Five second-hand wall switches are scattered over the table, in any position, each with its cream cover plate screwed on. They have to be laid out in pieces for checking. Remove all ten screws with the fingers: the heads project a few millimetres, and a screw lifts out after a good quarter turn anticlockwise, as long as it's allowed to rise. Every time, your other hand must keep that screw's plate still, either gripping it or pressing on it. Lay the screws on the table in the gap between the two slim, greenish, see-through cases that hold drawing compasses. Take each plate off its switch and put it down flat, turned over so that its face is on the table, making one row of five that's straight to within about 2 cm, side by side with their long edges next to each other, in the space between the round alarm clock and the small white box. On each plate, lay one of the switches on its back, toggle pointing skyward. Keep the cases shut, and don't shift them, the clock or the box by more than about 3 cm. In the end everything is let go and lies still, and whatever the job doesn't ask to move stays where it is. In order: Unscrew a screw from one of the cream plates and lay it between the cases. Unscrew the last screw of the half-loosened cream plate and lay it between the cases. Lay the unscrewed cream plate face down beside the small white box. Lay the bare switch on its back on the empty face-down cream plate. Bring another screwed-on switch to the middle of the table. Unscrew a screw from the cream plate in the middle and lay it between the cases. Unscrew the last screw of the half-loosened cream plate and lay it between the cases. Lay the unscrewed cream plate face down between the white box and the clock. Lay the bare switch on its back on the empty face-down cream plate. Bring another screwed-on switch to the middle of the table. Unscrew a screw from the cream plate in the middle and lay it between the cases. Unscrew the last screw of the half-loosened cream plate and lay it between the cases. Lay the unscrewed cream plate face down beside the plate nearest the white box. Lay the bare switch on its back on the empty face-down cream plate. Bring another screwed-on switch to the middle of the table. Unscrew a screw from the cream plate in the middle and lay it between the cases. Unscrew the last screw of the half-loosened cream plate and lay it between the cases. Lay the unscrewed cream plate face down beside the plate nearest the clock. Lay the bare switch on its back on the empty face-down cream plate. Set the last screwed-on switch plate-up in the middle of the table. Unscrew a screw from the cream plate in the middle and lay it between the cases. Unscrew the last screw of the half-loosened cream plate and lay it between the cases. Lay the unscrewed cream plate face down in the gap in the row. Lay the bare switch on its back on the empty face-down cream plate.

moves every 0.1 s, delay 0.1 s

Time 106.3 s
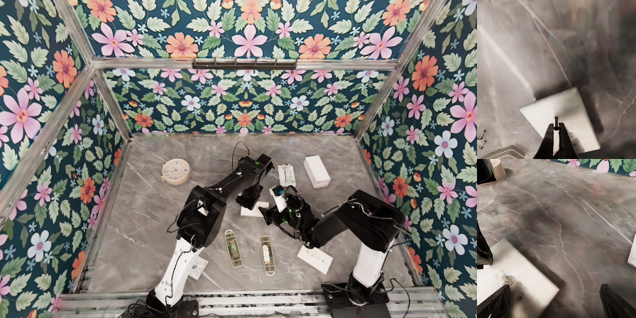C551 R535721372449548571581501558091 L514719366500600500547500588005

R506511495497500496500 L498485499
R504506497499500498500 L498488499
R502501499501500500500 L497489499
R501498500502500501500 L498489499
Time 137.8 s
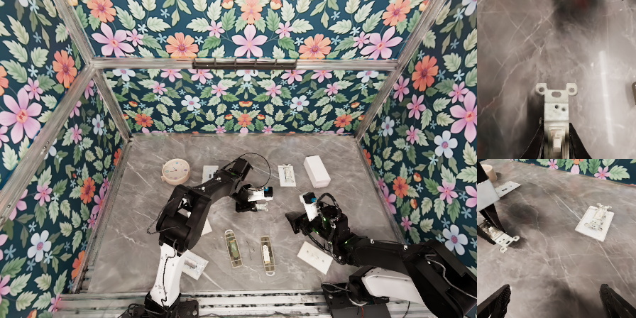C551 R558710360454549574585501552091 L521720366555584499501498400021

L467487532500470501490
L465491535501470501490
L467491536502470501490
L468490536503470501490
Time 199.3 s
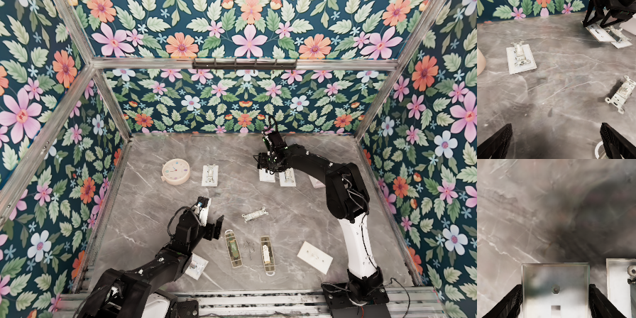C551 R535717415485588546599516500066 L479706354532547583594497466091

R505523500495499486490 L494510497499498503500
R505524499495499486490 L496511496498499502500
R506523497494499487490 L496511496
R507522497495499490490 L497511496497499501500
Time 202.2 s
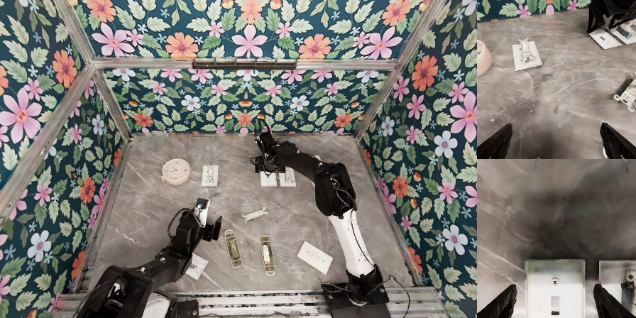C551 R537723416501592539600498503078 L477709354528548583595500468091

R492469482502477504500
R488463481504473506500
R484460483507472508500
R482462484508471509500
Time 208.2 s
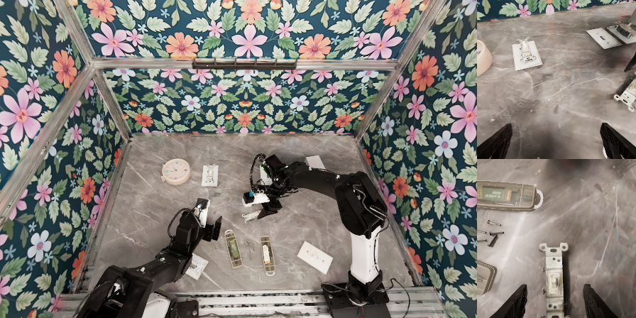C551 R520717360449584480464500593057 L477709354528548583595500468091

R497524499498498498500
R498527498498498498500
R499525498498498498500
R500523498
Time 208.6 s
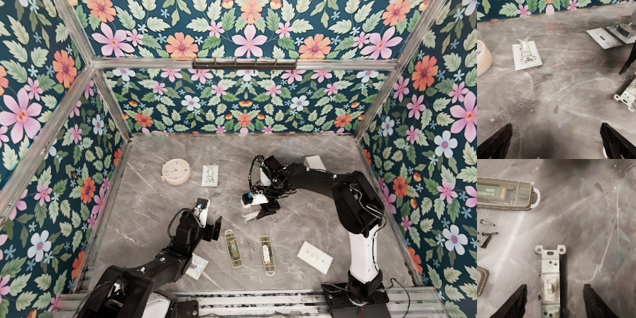C551 R519720361449584480463500593057 L477709354528548583595500468091

R500522498
R501523497498500498500
R502521496497500498500
R502518496497500498500
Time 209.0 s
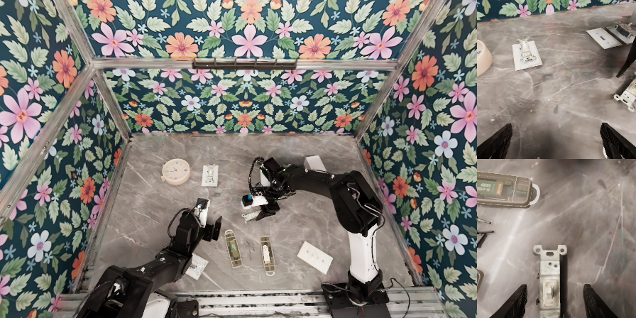C551 R519722361449584480462499592057 L477709354528548583595500468091

R502516497497500498500
R502515497497500498500
R502515497497500498500
R501515497497500498500
R501515497497500498500
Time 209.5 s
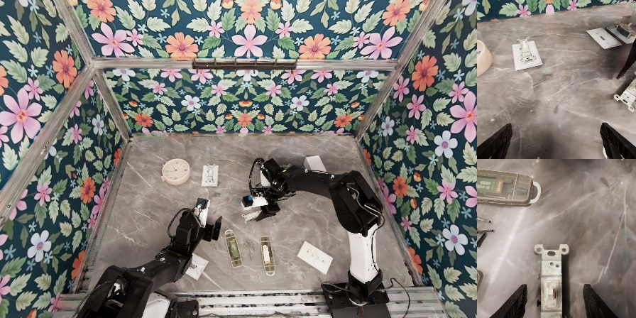C551 R519723360449584480462499592057 L477709354528548583595500468091

R501513497498500498500
R501508498499500499479
R500503499500500499479
R499500500500500500460
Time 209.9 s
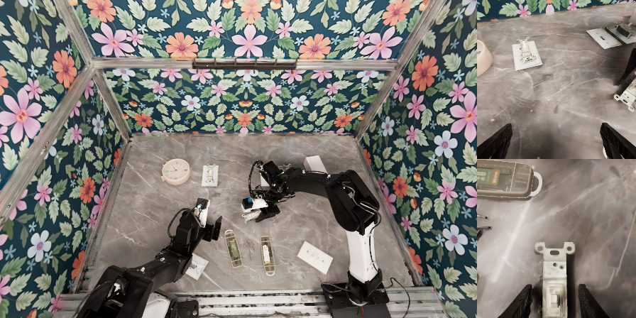C551 R520726359450584478462502592037 L477709354528548583595500468091

R499500500500500500464
R500500501500500500480
R500499501500500500481
R500499501500500500481
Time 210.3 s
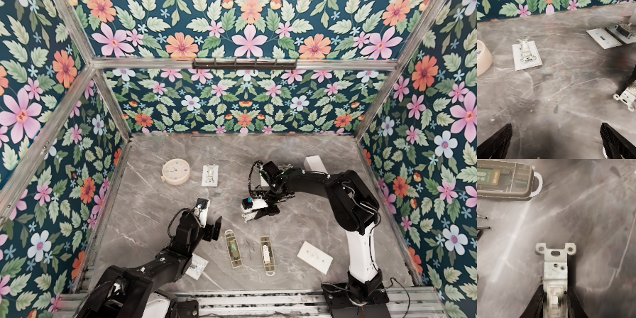C551 R520726359450584478462502592020 L477709354528548583595500468091

hold
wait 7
R499492501500501500490
R500485501500503500490
R501478505501510500490
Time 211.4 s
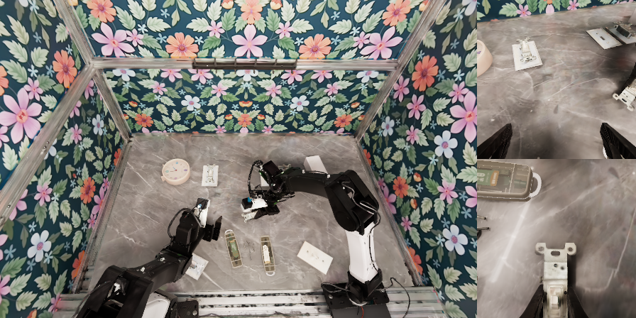C551 R519726360450584478462501592020 L477709354528548583595500468091

R503473508500518500490
R505470515501524500490
R507471521502528500490
R508477526502530500490
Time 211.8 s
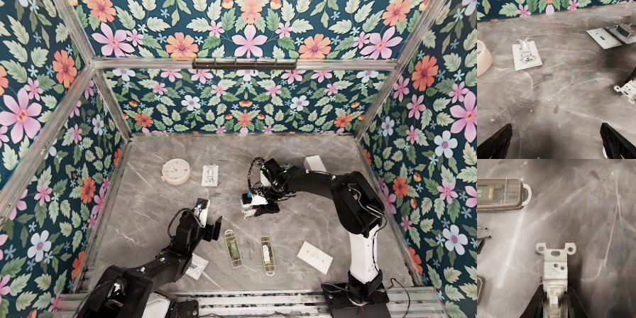C551 R520720362448584485478503597020 L477709354528548583595500468091

R511483528501531500490
R512486530502531500490
R511485531502531501490
R509484533503531501490
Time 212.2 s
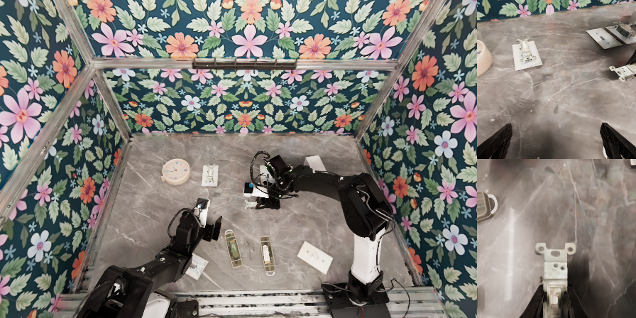C551 R523719369448586499506505600021 L477709354528548583595500468091

R509483534504531502490
R510484534505531502490
R511484534505531502490
R511484535505532502490
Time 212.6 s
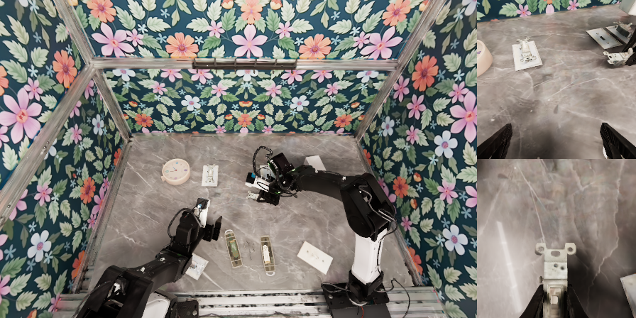C551 R525719376451586511529505595021 L477709354528548583595500468091

R512483536505532502490
R512483536505532502490
R512484537506532502490
R511484539506532502490
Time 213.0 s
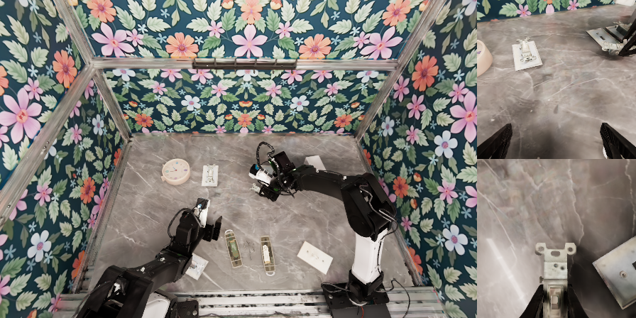C551 R528719383457587523554504584021 L477709354528548583595500468091

R510484541507532502490
R510487542506533502490
R512493540505533501490
R513497538504533501490
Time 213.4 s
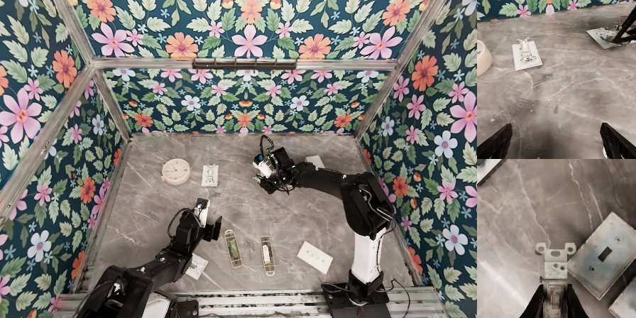C551 R530716391466587536575502566021 L477709354528548583595500468091

R515497537504533500490
R515498535504533500490
R516499534504533500490
R516504530504532500490
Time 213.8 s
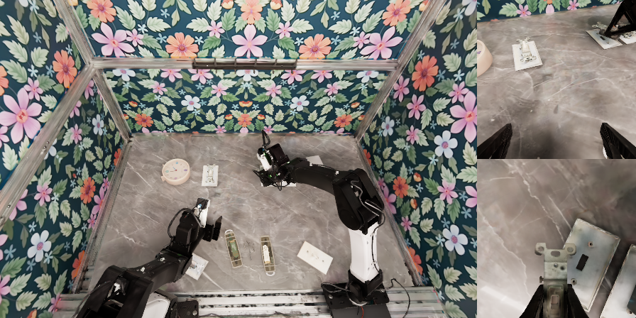C551 R532718402479586546592501539021 L477709354528548583595500468091

R516506526503530499490
R514505520503525499490
R512504515504521499490
R511503511504518499490
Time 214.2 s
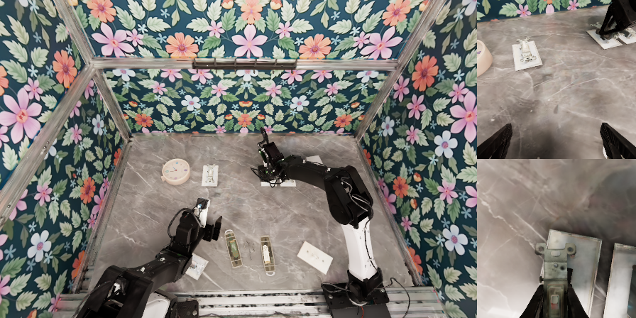C551 R534722407491587549599501517021 L477709354528548583595500468091

R509502510504516499490
R506502510504514499490
R504502508505510500490
R503502507505507500490
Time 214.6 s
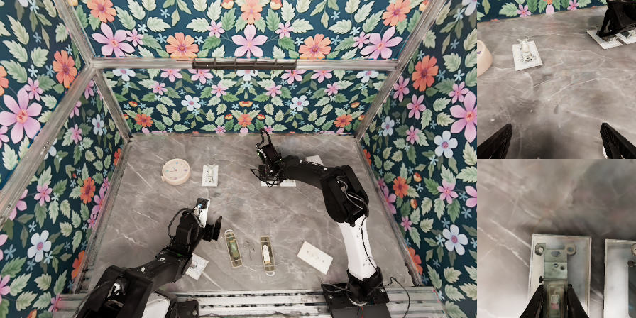C551 R536725408497587549600500507021 L477709354528548583595500468091

R503503506504505499490
R503503505504504499490
R503502504504504499490
R503502504503503499490
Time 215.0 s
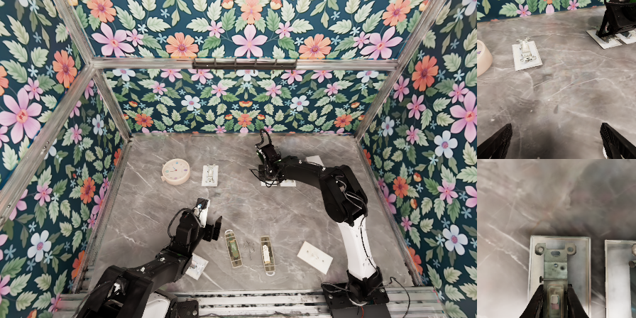C551 R536725409497586550600501504021 L477709354528548583595500468091

R503502503503503498490
R503502503503503498490
R503502503503503498490
R504502503503503499490
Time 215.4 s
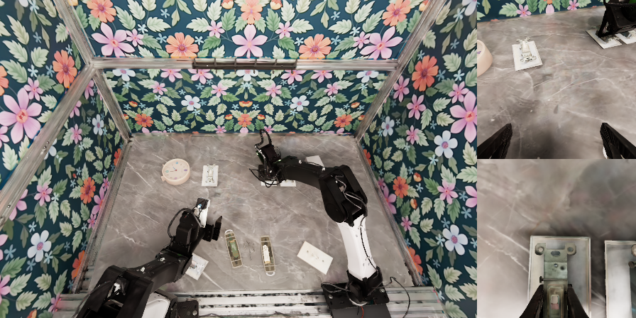C551 R536725409498586551600500503021 L477709354528548583595500468091

R503502502
R503502500
R502502499
R502502498
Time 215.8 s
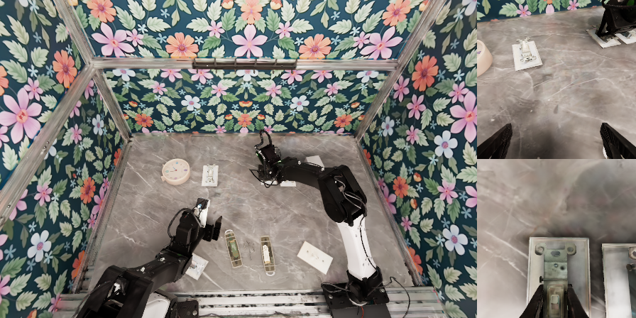C551 R536725410499584554600500501021 L477709354528548583595500468091

R502502498
R501501498
R501501497
R501501497
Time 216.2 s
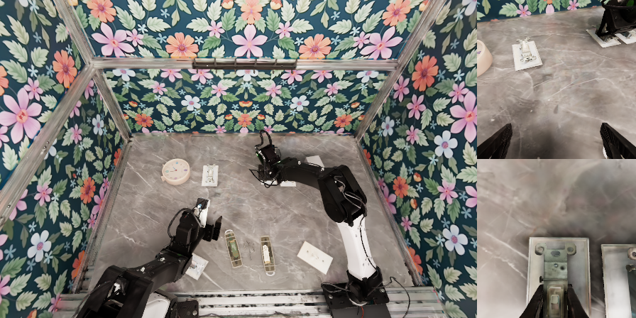C551 R536725410499584554600500501021 L477709354528548583595500468091

R501501497
R501501497
R501501498
R501501498
R501501498
R501501498
R501501498
R501501498
R501501498
R501501498
hold
R500500499499499500514
R500499499
R500498499499499500531
R498495503501499501519
R497489502501499501510
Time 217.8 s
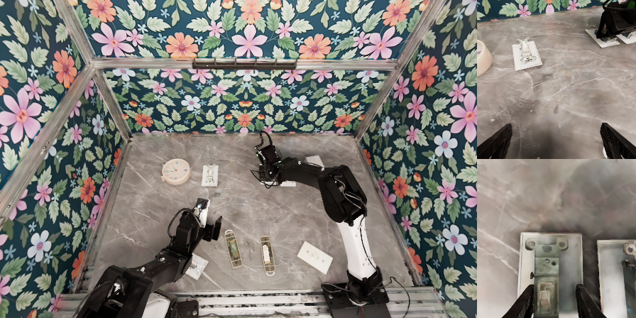C551 R538726409502585552600498500047 L477709354528548583595500468091

R496482502
R495473502
R494464503502499502500
R494459505503499503500
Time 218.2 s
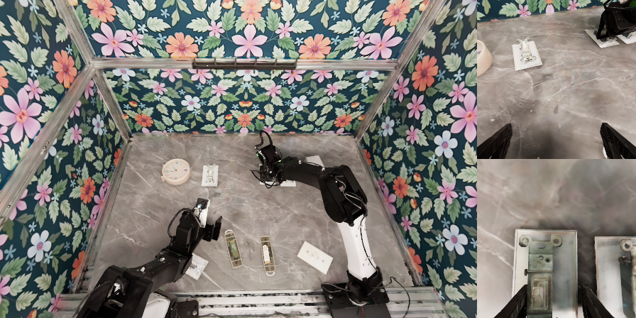C551 R539726408503587550600496501051 L477709354528548583595500468091

R492452509505499504500
R490445513508499505500
R489440515509499506500
R493437503506495504500
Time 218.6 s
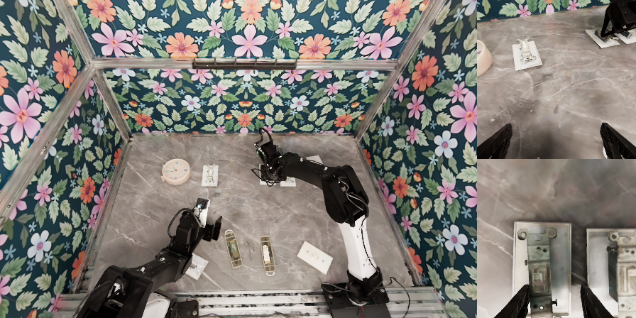C551 R540722406505589545600494501051 L477709354528548583595500468091

R498436491502490503500
R503446478500487501500
R506457472499486501500
R510472466498486500500
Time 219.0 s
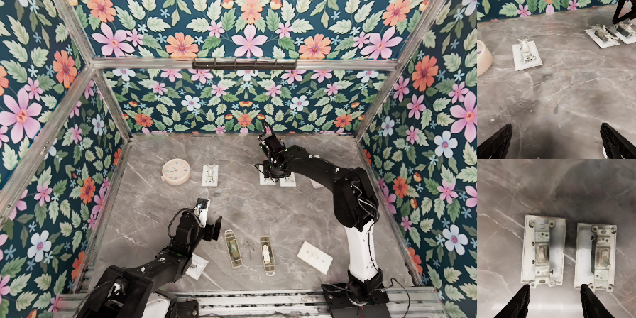C551 R541710400502591542599494508052 L477709354528548583595500468091

R504482478499489500500
R503485479500489501535
R502484479500488501535
R506483470499487501518
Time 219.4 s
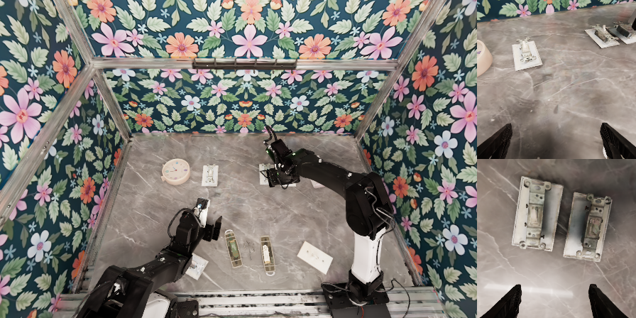C551 R547710389502594533598491519077 L477709354528548583595500468091

R500478483503490503500
R499480482502489503500
R500484479501488502500
R505487470499486501500
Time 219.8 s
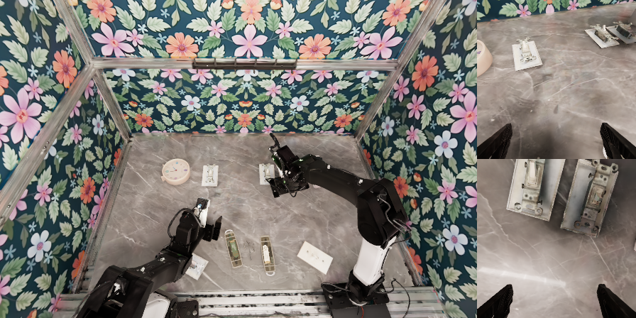C551 R551709377502596527595490529086 L477709354528548583595500468091

R501485480501489502500
R501484480501489502500
R501486478500488502500
R506490469498487500500
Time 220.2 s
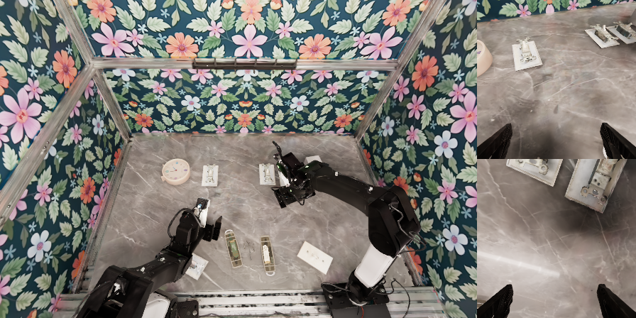C551 R555709367502598521591490539086 L477709354528548583595500468091

R501488480500489501500
R501488480500489502500
R503490477499488502500
R507492468497487501500
